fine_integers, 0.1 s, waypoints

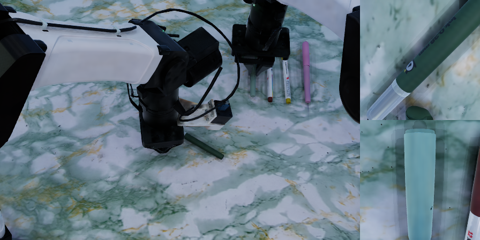R 413 -87 17, 0 0 -100, 0 -100 0, 10. L 242 74 19, 0 1 -100, -97 -23 0, 39. Camera -109 9 707, 49 5 -87, 10 -100 0
41275,-8721,1740,31373,78,-18,1004,24193,7362,1906,-24503,19476,106,3914

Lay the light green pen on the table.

41234,-8641,1802,31414,266,-13,0,24005,7512,1332,-24634,19349,87,3906
